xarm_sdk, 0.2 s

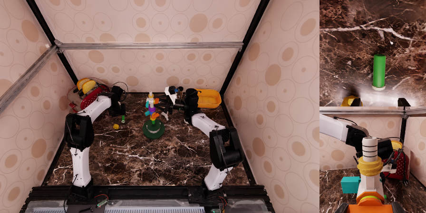R 395 -48 290, 19 98 -1, 98 -19 -2, 45. L 466 204 83, 27 0 -96, 19 -98 5, 37. Camera -131 -52 878, 64 -1 -77, -1 -100 1
right.set_servo_cartesian([394.8, -48.2, 289.5, -109.1, -88.8, 8.3])
right.set_gripper_position(433)
left.set_servo_cartesian([465.9, 203.5, 83.3, 176.8, -15.5, 11.6])
left.set_gripper_position(358)

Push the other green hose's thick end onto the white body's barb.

right.set_servo_cartesian([394.8, -48.2, 289.5, -108.8, -88.8, 8.2])
right.set_gripper_position(328)
left.set_servo_cartesian([470.6, 198.3, 75.7, 179.6, -13.5, 8.3])
left.set_gripper_position(361)
